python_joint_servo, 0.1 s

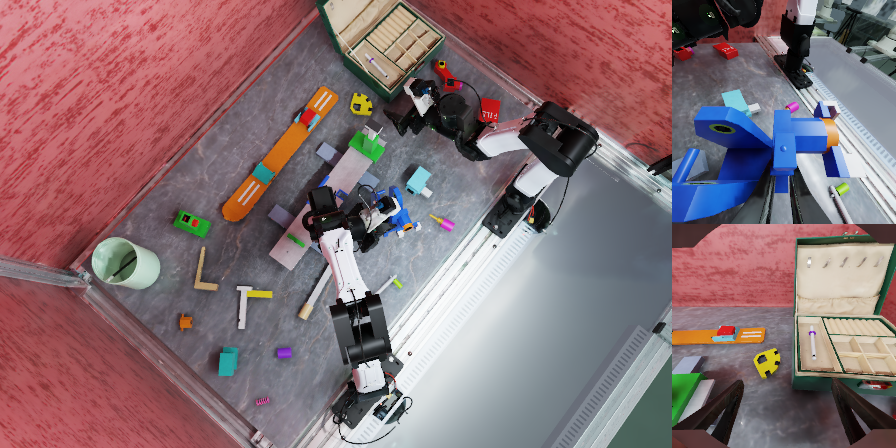R joints 2 90 22 50 1 0, 395 -296 95, 95 1 -32, 1 -100 2, 90. L joints -35 112 79 -55 60 76, 210 -23 117, -48 -71 -51, -87 46 18, 12. Camera 149 255 1323, 13 -16 -98, -77 -64 0
right.servo_j([0.033, 1.579, 0.376, 0.880, 0.011, 0.005])
right.gripper.move(0.090)
left.servo_j([-0.605, 1.949, 1.372, -0.957, 1.045, 1.322])
left.gripper.move(0.012)

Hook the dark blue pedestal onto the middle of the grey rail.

left.servo_j([-0.525, 2.004, 1.667, -1.197, 1.103, 1.199])
left.gripper.move(0.000)
